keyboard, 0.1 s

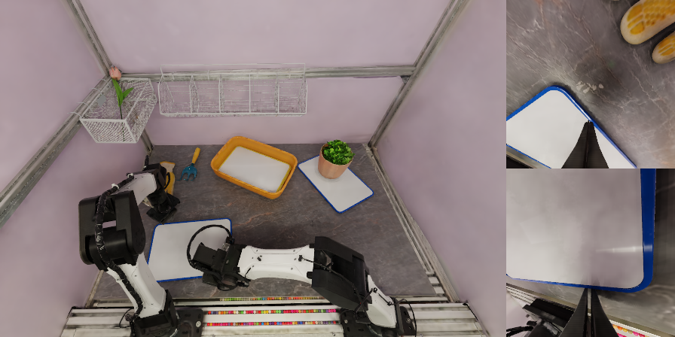R -128 778 166, -35 94 4, 92 35 -20, 3. L -321 755 371, -1 100 -3, 49 3 87, 0. Camera 793, 0 77 63, 100 0 0

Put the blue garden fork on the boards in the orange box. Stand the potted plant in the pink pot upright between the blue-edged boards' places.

R> d11 r8 w7 i1 q1 l1 x3 L> f2 s5 k1
